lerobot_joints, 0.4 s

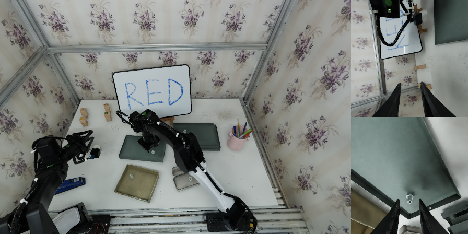R joints 44 150 141 -83 0 2, 342 48 43, 1 0 -100, 69 -72 1, 33. L joints 21 61 28 10 45 105, 326 307 191, 87 -41 -27, -26 10 -96, 34. Camera -146 -66 863, 65 -2 -76, -2 -100 0
{"right_j1.pos": 44.4, "right_j2.pos": 149.9, "right_j3.pos": 141.4, "right_j4.pos": -83.2, "right_j5.pos": 0.4, "right_j6.pos": 2.0, "right_grip.pos": 36, "left_j1.pos": 20.9, "left_j2.pos": 61.2, "left_j3.pos": 27.7, "left_j4.pos": 10.2, "left_j5.pos": 45.1, "left_j6.pos": 105.2, "left_grip.pos": 37}

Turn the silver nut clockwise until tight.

{"right_j1.pos": 44.7, "right_j2.pos": 149.4, "right_j3.pos": 140.6, "right_j4.pos": -85.3, "right_j5.pos": 1.5, "right_j6.pos": 1.2, "right_grip.pos": 37, "left_j1.pos": 20.9, "left_j2.pos": 61.2, "left_j3.pos": 27.7, "left_j4.pos": 10.2, "left_j5.pos": 45.1, "left_j6.pos": 105.2, "left_grip.pos": 37}
